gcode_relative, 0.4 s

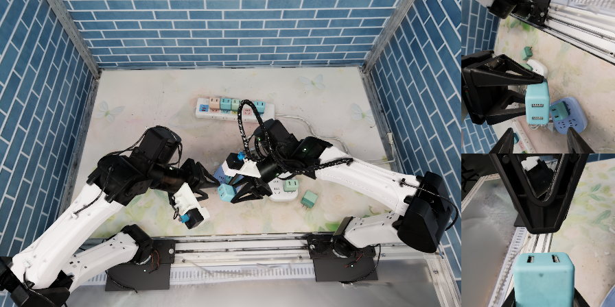R 115 26 202, -36 79 -50, 93 25 -28, 40. L 110 87 246, 0 -74 -67, -37 62 -69, 47. Camera -131 50 901, 46 -3 -89, -3 -100 1

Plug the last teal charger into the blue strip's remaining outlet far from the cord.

T1 G91 G1 X-0.3 Y0.0 Z-0.2 A0.0 B0.0 C0.0 S0.0
T2 G91 G1 X-0.5 Y-15.0 Z-10.9 A0.2 B0.0 C-0.3 S46.6
